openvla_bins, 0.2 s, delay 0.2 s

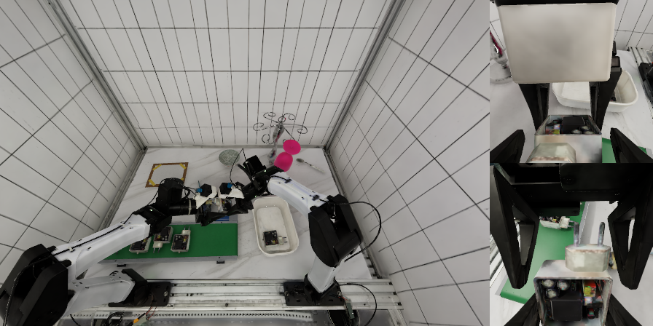R -66 166 691, -78 55 31, -25 -72 64, 59. L -94 157 670, 90 6 44, 25 74 -62, 82. Camera 800, 0 -65 -76

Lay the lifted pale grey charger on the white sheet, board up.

128 128 128 128 128 128 123 128 128 128 128 129 128 197
